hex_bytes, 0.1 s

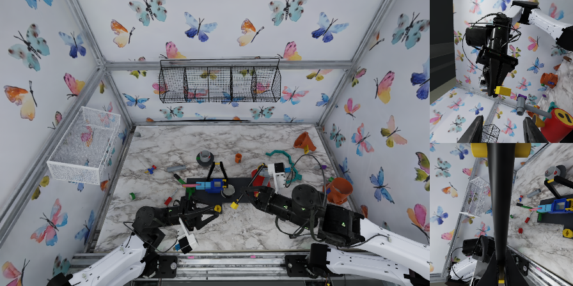R 89 557 267, -80 28 53, 44 87 21, 8. L -9 597 223, 97 -25 4, 25 94 -22, 46. Camera 881, 0 77 63, 100 0 0

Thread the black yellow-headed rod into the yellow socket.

7E27FA8078257FB88CFFF80F7F380180B8118327FA
